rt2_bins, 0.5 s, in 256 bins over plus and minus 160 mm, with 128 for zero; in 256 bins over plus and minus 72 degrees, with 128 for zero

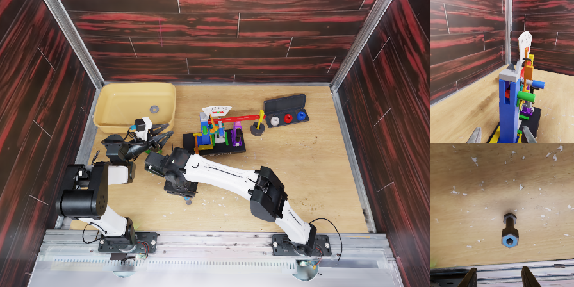R 154 110 118, 2 6 -100, -17 -98 -6, 39. L 351 169 208, 54 -84 7, -84 -54 1, 35. Camera -137 -15 981, 49 2 -87, 2 -100 -1

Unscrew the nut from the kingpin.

0 128 128 128 128 128 128 153 128 128 128 128 128 128 159
